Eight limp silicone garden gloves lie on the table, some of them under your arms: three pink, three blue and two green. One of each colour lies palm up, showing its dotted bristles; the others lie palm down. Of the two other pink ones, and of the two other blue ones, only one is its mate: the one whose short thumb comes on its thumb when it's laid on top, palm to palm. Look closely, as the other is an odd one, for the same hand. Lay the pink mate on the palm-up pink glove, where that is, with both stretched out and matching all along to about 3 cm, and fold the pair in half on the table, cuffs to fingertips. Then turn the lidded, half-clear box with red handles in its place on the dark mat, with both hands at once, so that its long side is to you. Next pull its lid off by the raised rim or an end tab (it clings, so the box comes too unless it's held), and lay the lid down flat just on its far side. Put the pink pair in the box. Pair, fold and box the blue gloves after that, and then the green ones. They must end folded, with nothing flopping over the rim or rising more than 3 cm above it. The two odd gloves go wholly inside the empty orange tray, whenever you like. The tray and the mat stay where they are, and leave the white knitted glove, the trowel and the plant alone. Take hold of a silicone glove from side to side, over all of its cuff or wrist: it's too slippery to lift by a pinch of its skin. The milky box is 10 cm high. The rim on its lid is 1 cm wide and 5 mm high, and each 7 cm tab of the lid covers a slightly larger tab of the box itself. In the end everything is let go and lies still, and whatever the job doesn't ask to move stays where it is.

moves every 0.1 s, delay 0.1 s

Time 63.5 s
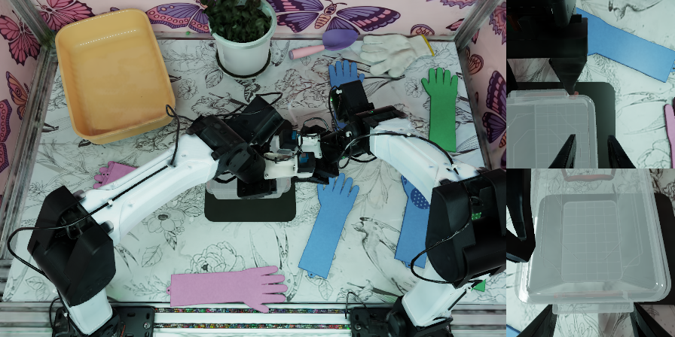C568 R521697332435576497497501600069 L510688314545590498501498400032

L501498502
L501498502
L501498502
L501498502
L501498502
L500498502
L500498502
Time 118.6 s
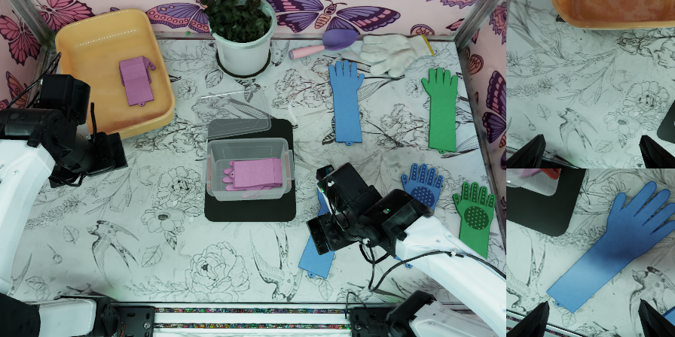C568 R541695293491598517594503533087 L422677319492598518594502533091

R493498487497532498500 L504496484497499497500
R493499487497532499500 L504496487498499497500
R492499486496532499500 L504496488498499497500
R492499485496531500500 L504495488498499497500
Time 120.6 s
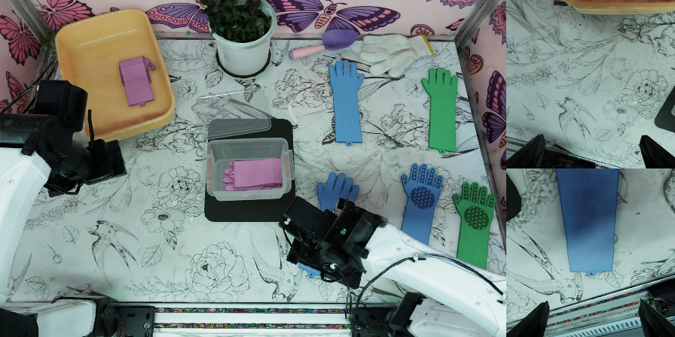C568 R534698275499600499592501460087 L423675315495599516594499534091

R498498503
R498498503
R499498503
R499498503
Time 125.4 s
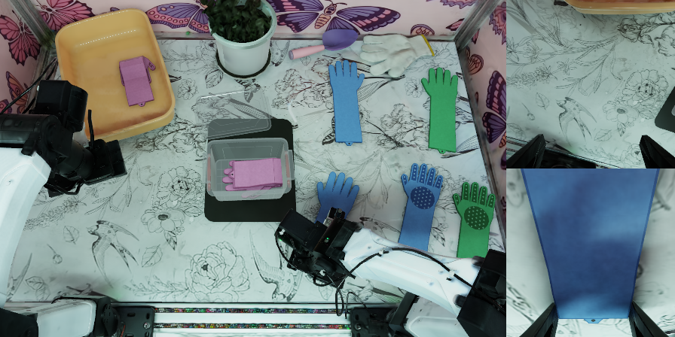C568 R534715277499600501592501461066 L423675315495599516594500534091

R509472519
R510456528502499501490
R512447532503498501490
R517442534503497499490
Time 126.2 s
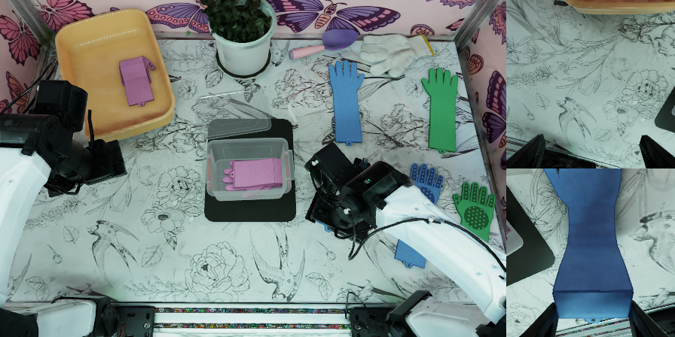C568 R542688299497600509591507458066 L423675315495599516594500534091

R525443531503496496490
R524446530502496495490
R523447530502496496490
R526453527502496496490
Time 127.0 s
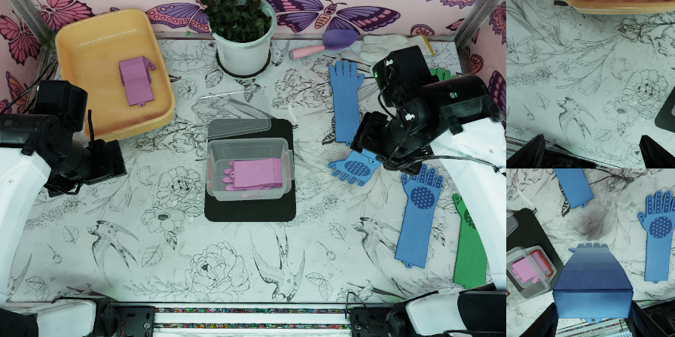C568 R560660321500598519591508459066 L423675315495599516594500534091

R534490512500495497490
R535492514502495497490
R538492516502495498490
R525493512502495499490
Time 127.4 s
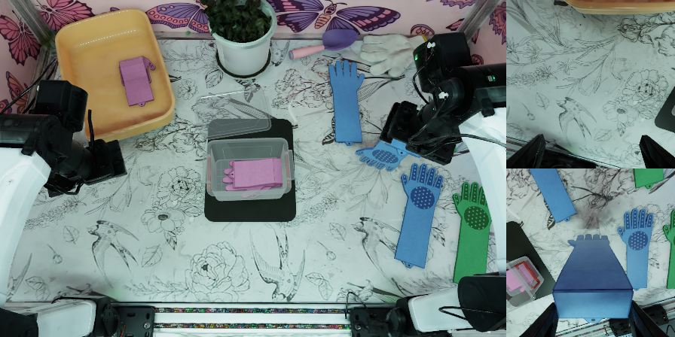C568 R573659325504598518591504459066 L423675315495599516594500534091

R524493515503495499490
R527493516504495499490
R534492519504495499490
R526492517504497500490
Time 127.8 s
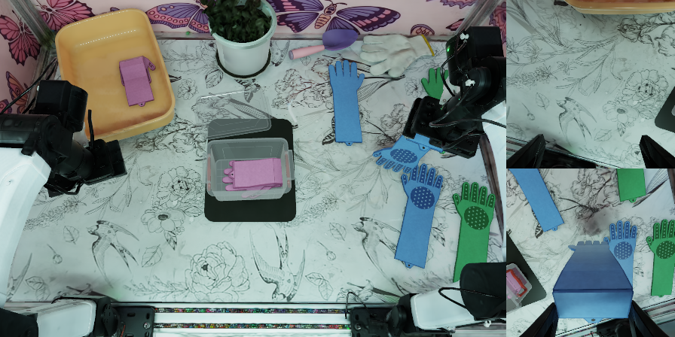C568 R584659328506598518592502461066 L423675315495599516594500534091

R525492518505496500490
R527492519505495500490
R531492521505495500490
R526492519505496500490
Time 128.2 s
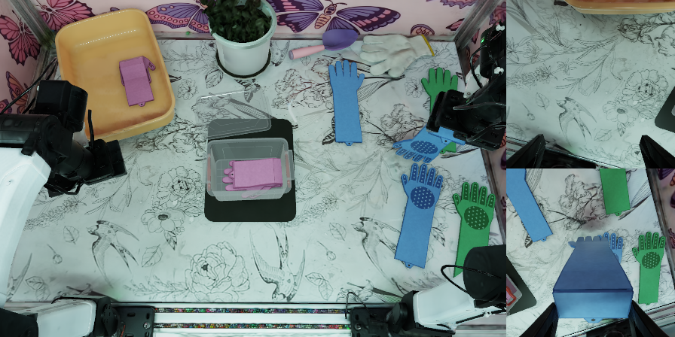C568 R593659331507598519593501462066 L423675315495599516594500534091

R520493517505496500490
R515493516505496501490
R515492516505496501490
R514493515505497501490
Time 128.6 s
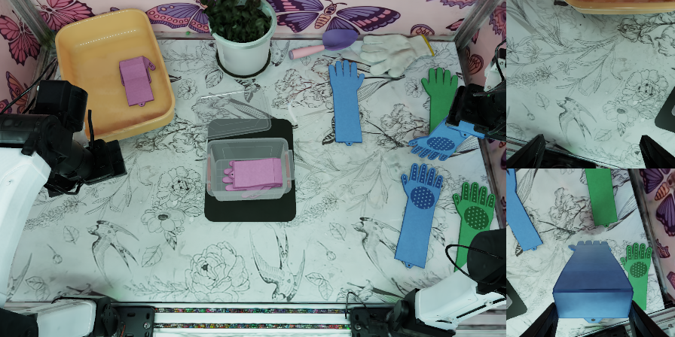C568 R601659334508598520593500464066 L423675315495599516594500534091

R511493513505498501490
R506493512505498501490
R505492512505498501490
R506493512505498501490
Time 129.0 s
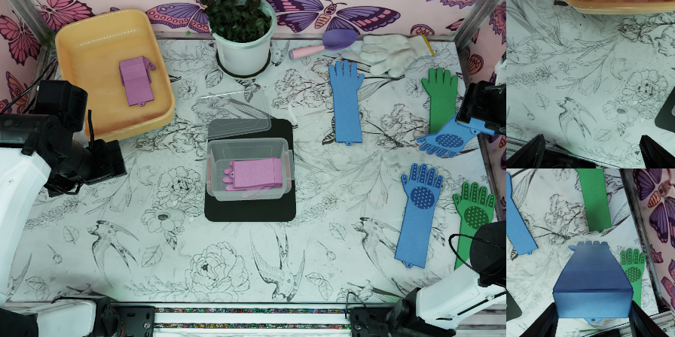C568 R606658336509598521594499465066 L423675315495599516594500534091

R507493512504499501490
R507494512504499501490
R504494511504499501490
R501494508504499502490
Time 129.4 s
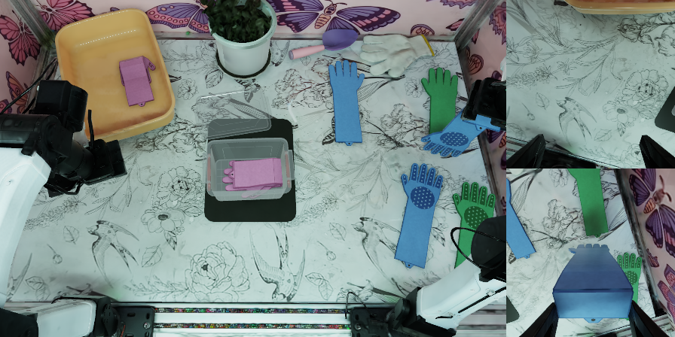C568 R609658337509597521594499466066 L423675315495599516594500534091

R499493507504499502490
R498493507504499502490
R498493508504500502490
R497494508504500502490
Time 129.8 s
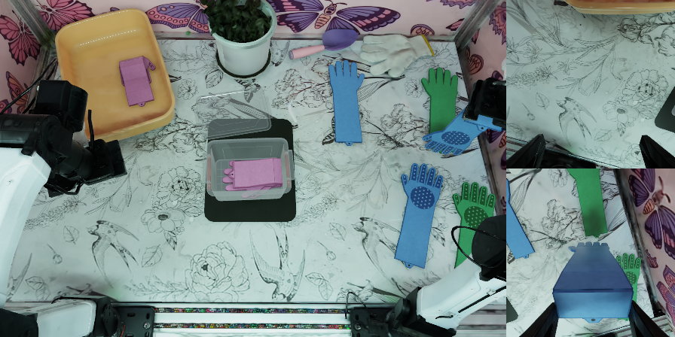C568 R609658338509597522594499466066 L423675315495599516594500534091

R498495506503500502490
R498498503
R499499502
hold
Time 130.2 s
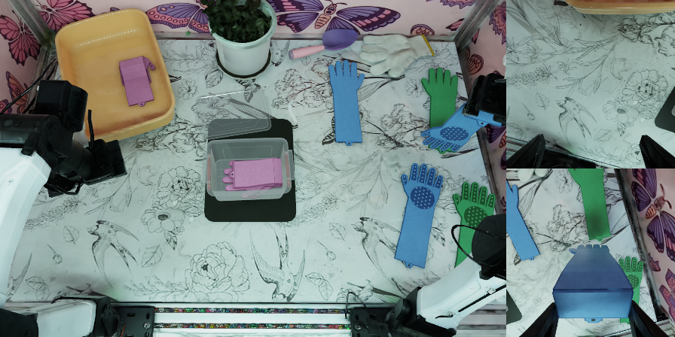C568 R608657339507597524594501467066 L423675315495599516594500534091

hold
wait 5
R499508496496500501490
R498515493492500502490
R495527484488500503490
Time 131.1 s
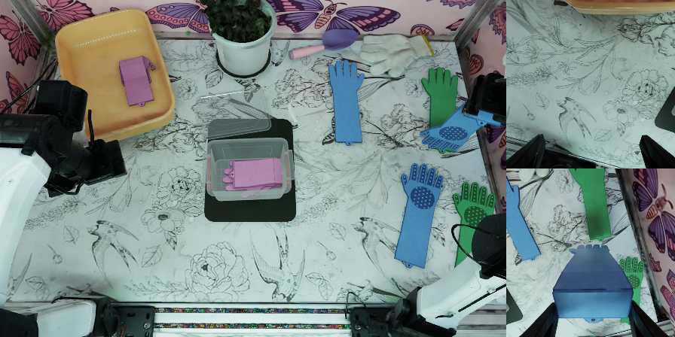C568 R608657339507597524594502467066 L423675315495599516594500534091

R492536477486500504490
R492530478488500503490
R492524476493500502490
R491520474497500500490
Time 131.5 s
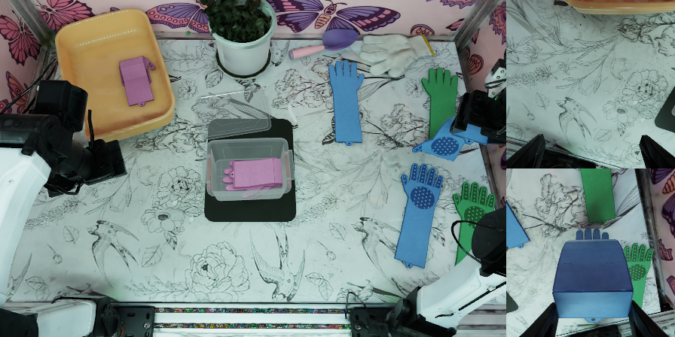C568 R606669334502600509594502466066 L423675315495599516594500534091

R491516476
R492515476500500499490
R492517477500500499490
R491520475
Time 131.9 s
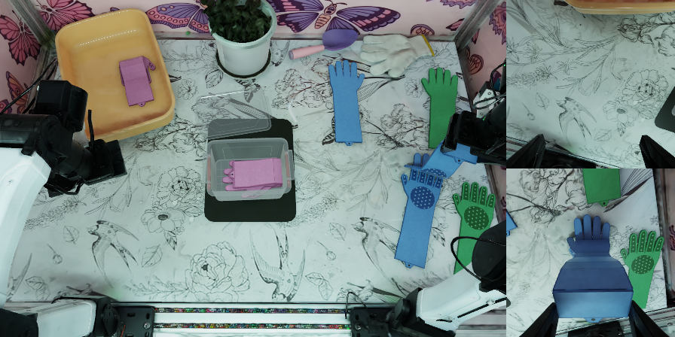C568 R603677325500600505594502466066 L423675315495599516594500534091

R491522473498500500490
R491523474499500500490
R490524473499500500490
R490525471
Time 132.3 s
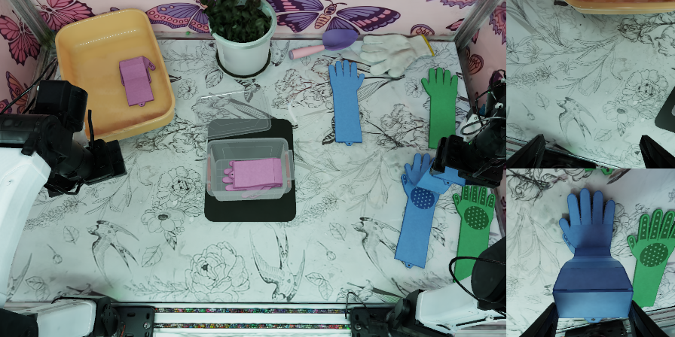C568 R600686316498600500594501466066 L423675315495599516594500534091

R490526471501500499490
R490524472
R490525473
R490526472
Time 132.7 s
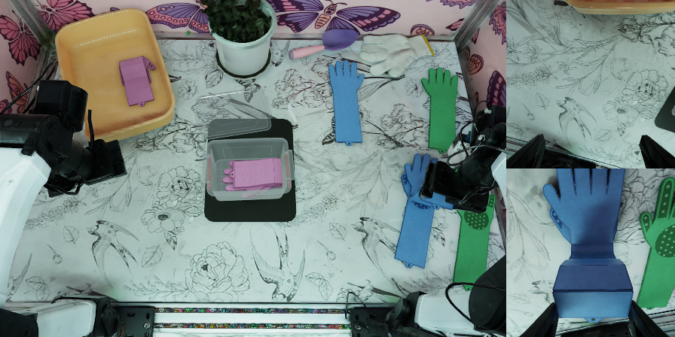C568 R597695306498600499594501466066 L423675315495599516594500534091

R490527472
R490527471
R490527473
R491525475
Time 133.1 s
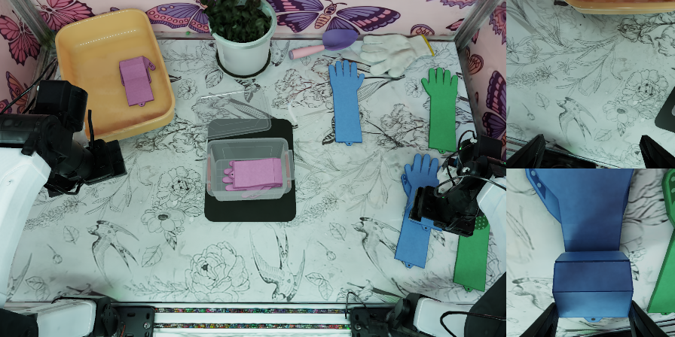C568 R594703298498600499594501466066 L423675315495599516594500534091

R493519481
R494514484
R494511486
R494510484
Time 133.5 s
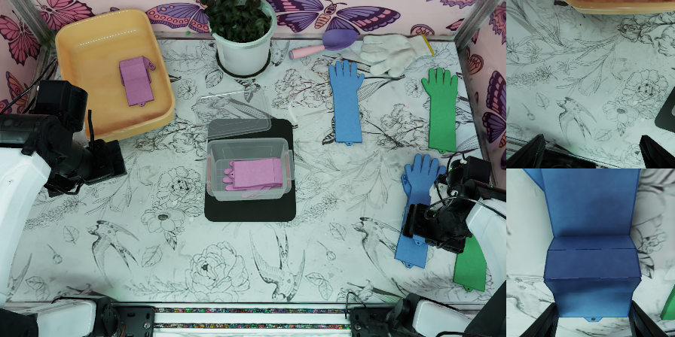C568 R591709291499600500594501466066 L423675315495599516594500534091

R494509485
R495508486
R495507487
R495506487
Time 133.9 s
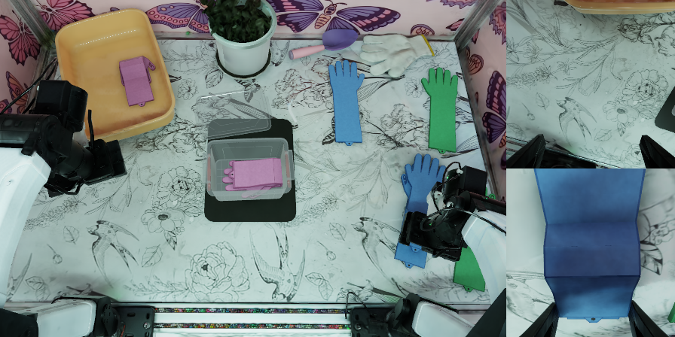C568 R591711289499600501594501466066 L423675315495599516594500534091

R495506486
R495505485
R495505486
R496504488
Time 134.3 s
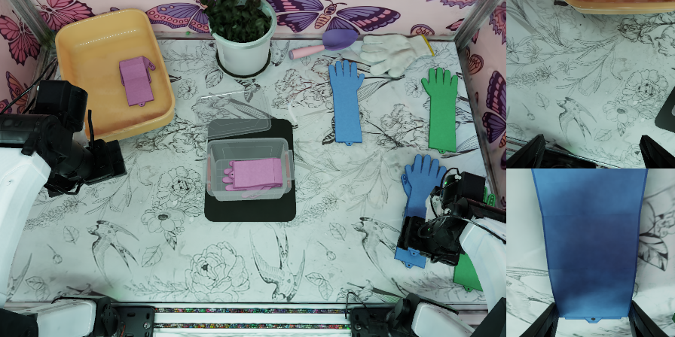C568 R590712287499600502594501466066 L423675315495599516594500534091

R496504490
R497503491
R497503491
R497503491
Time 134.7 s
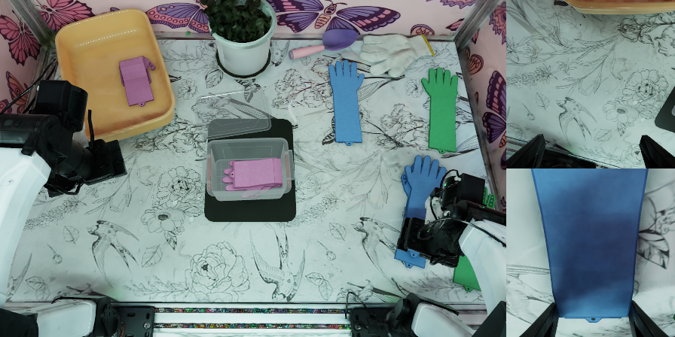C568 R590712286499600502594501466066 L423675315495599516594500534091

R497503492
R498502494
R499501497
hold
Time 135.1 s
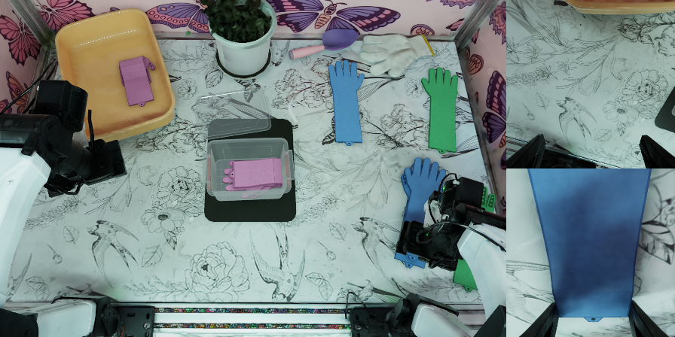C568 R589713285499600502594501466066 L423675315495599516594500534091

hold
hold
R499500499499500500521
R499500499499500500521
R500500499499500500516
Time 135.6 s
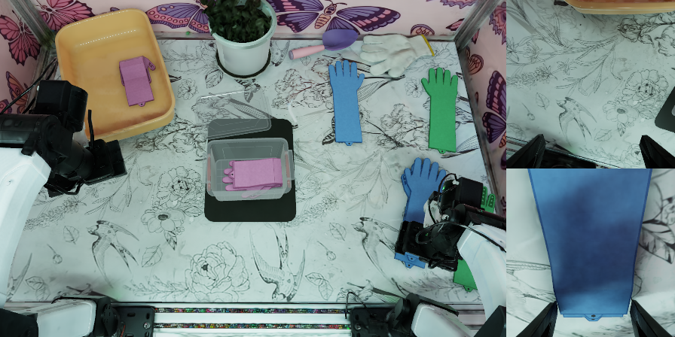C568 R589713284499600502594501465077 L423675315495599516594500534091

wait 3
R500501499
R499502497
R499505496
R499508495
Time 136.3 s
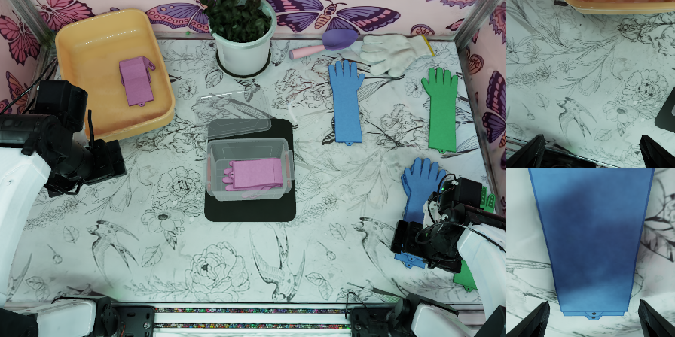C568 R589713284499600501594501465086 L423675315495599516594500534091

R499508497
R500507500
R501506503
R501505503
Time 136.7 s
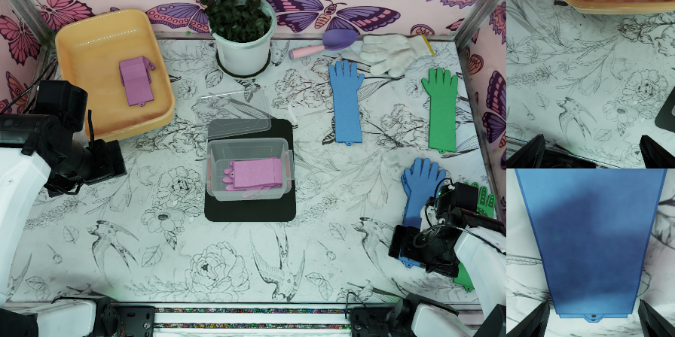C568 R588715282498600499594501465086 L423675315495599516594500534091

R501504503
R501504503
R501504503
R501504503
R501504503
R501503503
R501503502
R501503503
R501503503
R501503502
R501503503
R501503503
R501503503501500500464
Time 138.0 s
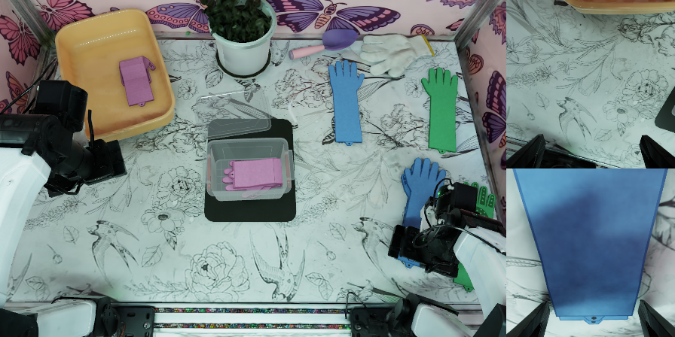C568 R588715282499600499594501465086 L423675315495599516594500534091

R501503502501500500464
R500502502501500500481
R500501501501500500485
R500501501501500500485
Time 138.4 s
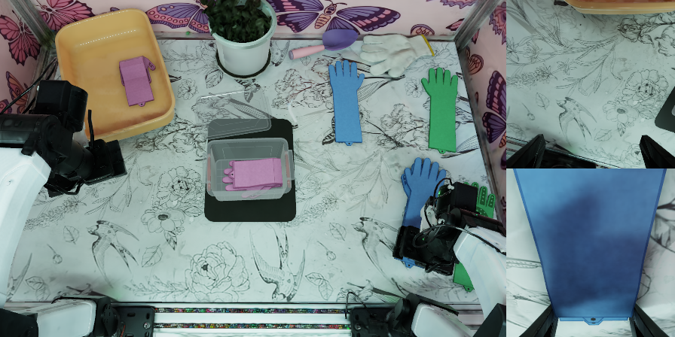C568 R588715282499600500594501465066 L423675315495599516594500534091

R500501501501500500485
R499495499498500501490
R498489497496500502490
R498476495492500503490
R497465494489500504490
R499458497486500505490
R499457497484500506490
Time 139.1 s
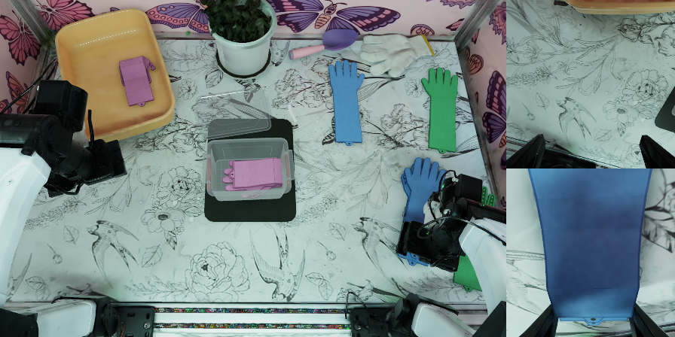C568 R588710283497600495594501465066 L423675315495599516594500534091

R500460500483500507490
R501462503483500506490
R503466508484500506490
R505469512485500506490
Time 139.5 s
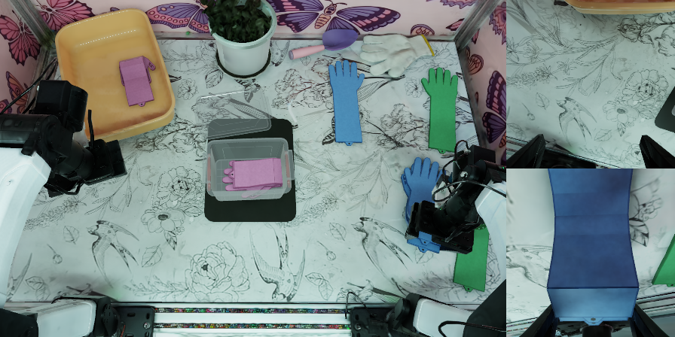C568 R590699289493598483594500465066 L423675315495599516594500534091

R506475515486500506490
R507478518486500506490
R508482520487500505490
R508485521488500505490
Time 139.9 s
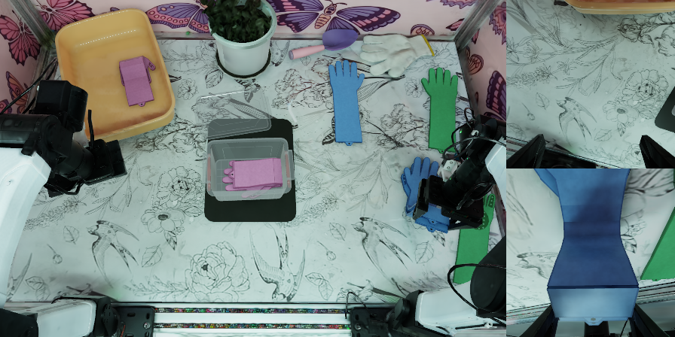C568 R594694300489595471594500465066 L423675315495599516594500534091

R508490521491500504490
R509493521494500503490
R509499521495500502490
R508501520496499502490
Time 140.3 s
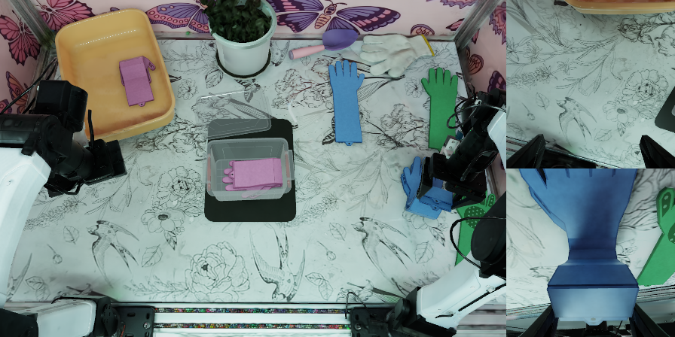C568 R598694311488594468594500465066 L423675315495599516594500534091

R506500513496500502490
R504502508496500502490
R504502505495500502490
R504503505495499502490
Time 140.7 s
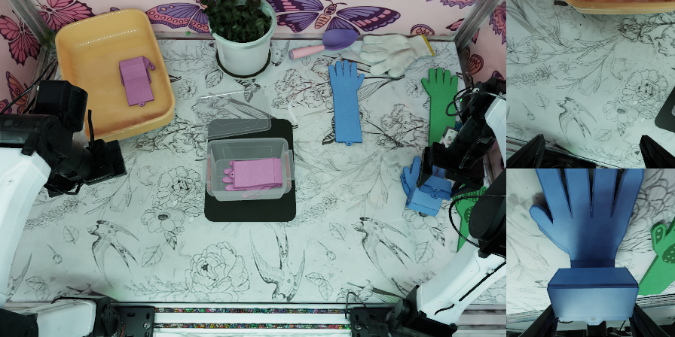C568 R599697316488594467594500465066 L423675315495599516594500534091

R503502505496500502490
R502500502496500502490
R502499501496500502490
R502499501496500502490
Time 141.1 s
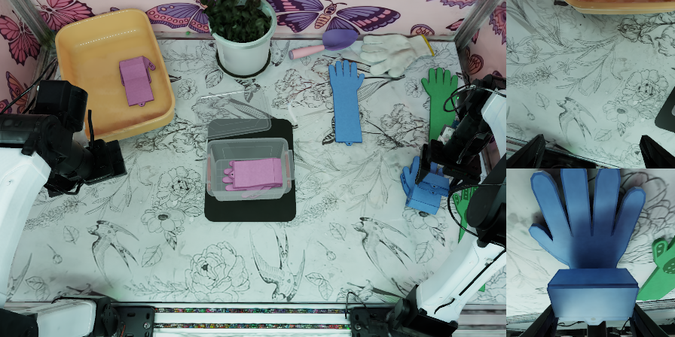C568 R600701319487593465594500465066 L423675315495599516594500534091

R502500500495500503490
R502500500495500503490
R501498498495499502490
R501495496495499502490
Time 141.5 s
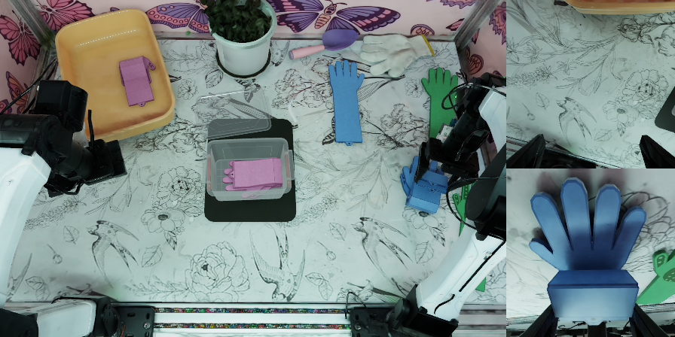C568 R601703321487592464594500465066 L423675315495599516594500534091

R500493494496499502490
R500492494496500502514
R499493493496500502510
R500493493496500502507
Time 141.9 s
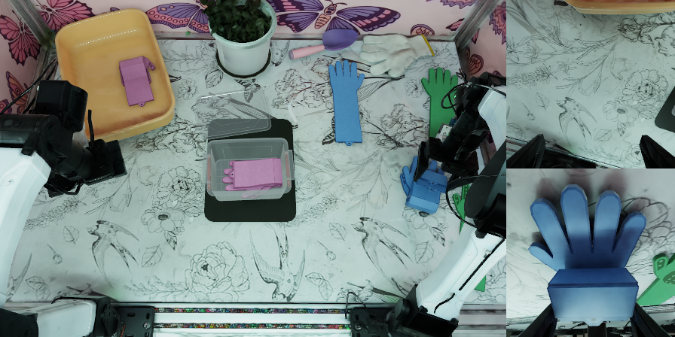C568 R601703321486592464594500465072 L423675315495599516594500534091

R500494494496500502500
R500495494497500502500
R500498495
R500499496
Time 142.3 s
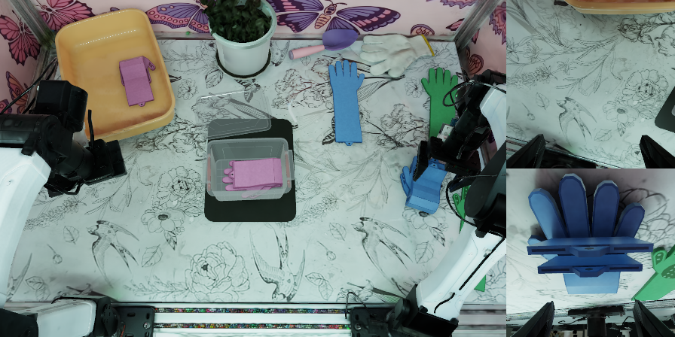C568 R601702320485591461594500465076 L423675315495599516594500534091

hold
hold
hold
hold
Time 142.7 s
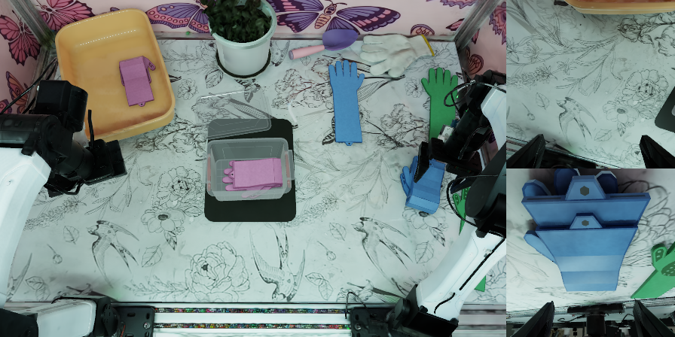C568 R601701320485591461594500465076 L423675315495599516594500534091

hold
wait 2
R499499500501500500500
R499497499503500499500
R498495497507500498500
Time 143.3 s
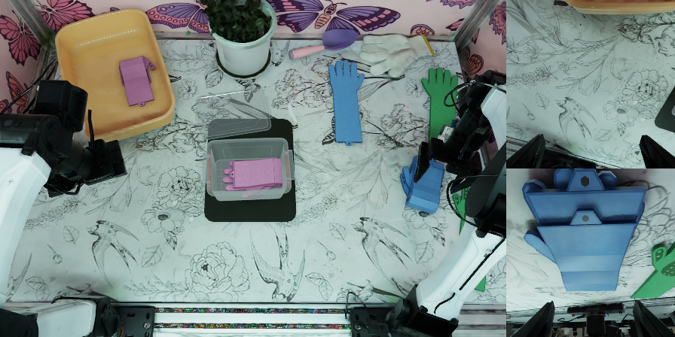C568 R601702320485591460594500465076 L423675315495599516594500534091

R498492496511500496500
R498487498518500494500
R499485500524499492500
R500489505520499493500
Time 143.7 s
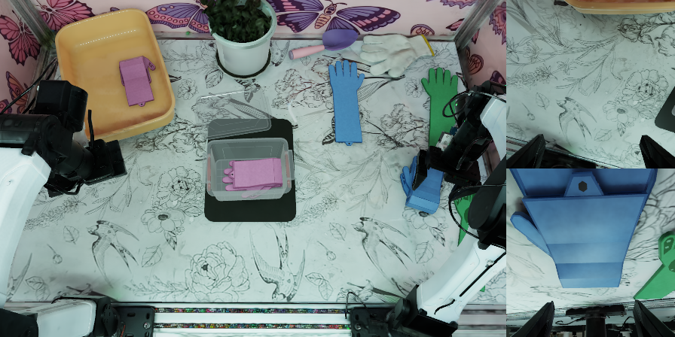C568 R599701314487594467594501465076 L423675315495599516594500534091

R501493508519499493510
R502497510519500493510
R500497505518500494506
R500493506519500493500
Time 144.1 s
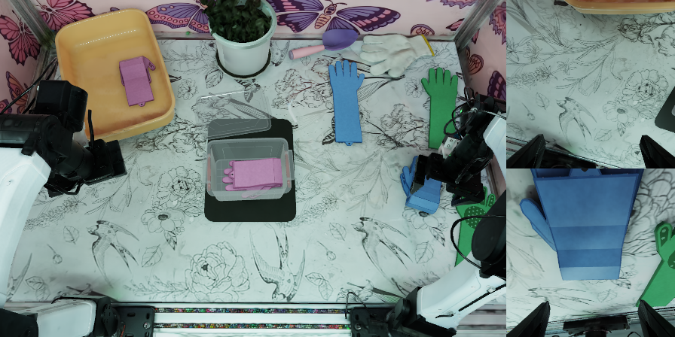C568 R598701311491597479594501466085 L423675315495599516594500534091

R501491509521500493500
R502493510517500494500
R502494510515500495500
R502495512513500495500
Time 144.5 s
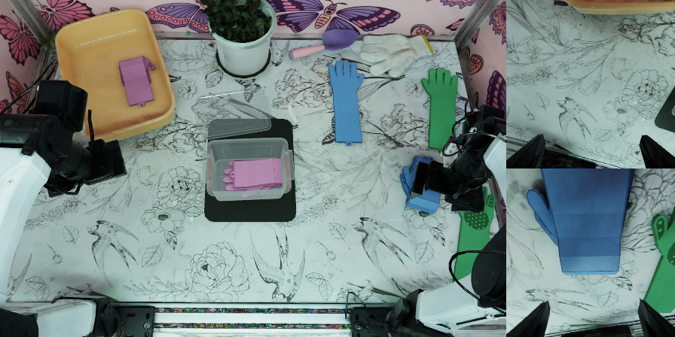C568 R598699310496600491594501466085 L423675315495599516594500534091

R502495510511500496500
R502494511509500497500
R503493512508500497500
R502494511507500497500
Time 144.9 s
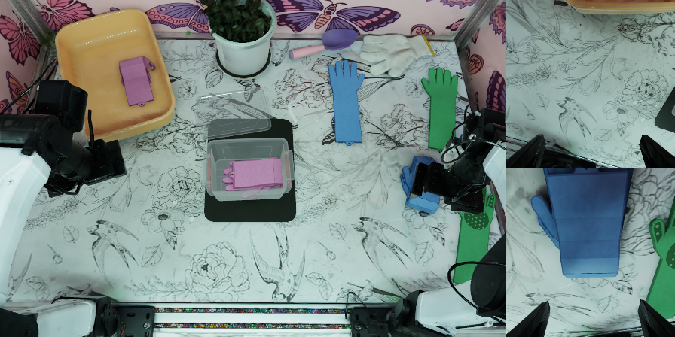C568 R598700310497600495594501466085 L423675315495599516594500534091

R502494510506500498500
R502495508505500498500
R501496505503500499500
R500498503
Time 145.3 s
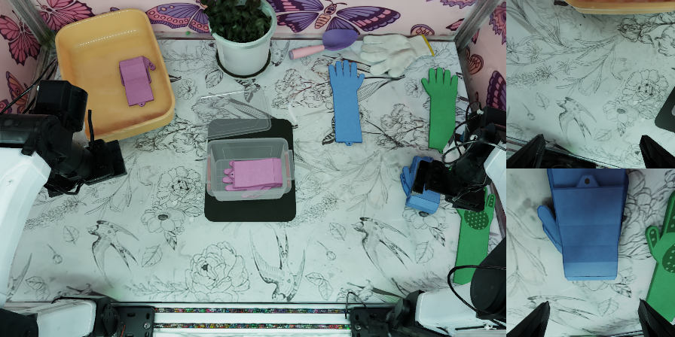C568 R598699312498600499594501466085 L423675315495599516594500534091

hold
hold
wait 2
R500507502
R499516504
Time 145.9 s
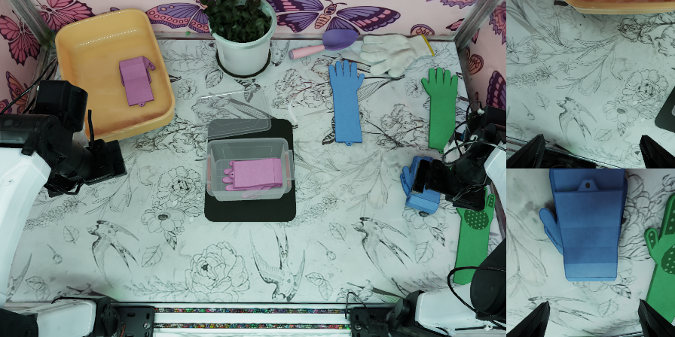C568 R598698312499600500594501466085 L423675315495599516594500534091

R499527504
R499534503
R499534502
R500530503
